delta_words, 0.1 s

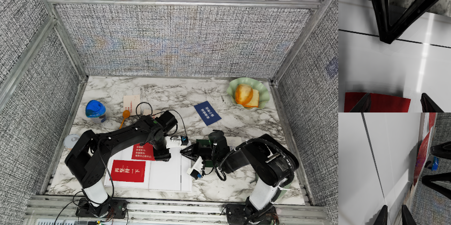R 68 892 374, -88 43 21, -42 -90 10, 18. L -16 860 360, 24 97 -4, 11 -7 -99, 61. Camera 933, 0 83 56, 100 0 0

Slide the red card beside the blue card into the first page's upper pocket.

R right 10 down 9 away 8 cw 3 tipright 2 open 2 L right 21 up 6 away 22 tipaway 4 cw 9 tipright 4 open 1
